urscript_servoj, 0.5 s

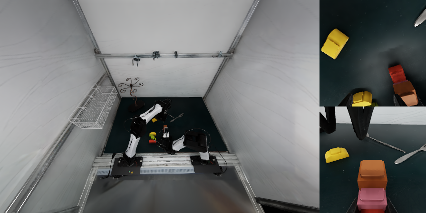R joints 74 115 43 29 68 42, 250 0 45, 97 0 -26, 0 -100 0, 31. L joints -39 125 115 -78 -2 -16, 336 41 112, 4 0 -100, -38 -92 -1, 54. Camera -133 65 886, 64 -1 -77, -2 -100 0
servoj([1.2835, 2.0156, 0.7471, 0.5010, 1.1829, 0.7255]) # right
rq_move(170) # right
servoj([-0.6867, 2.1749, 2.0045, -1.3695, -0.0281, -0.2848]) # left
rq_move(106) # left

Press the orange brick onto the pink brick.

rq_move(255) # right
servoj([-0.5559, 2.3001, 2.0758, -1.3256, -0.0132, 0.2980]) # left
rq_move(102) # left
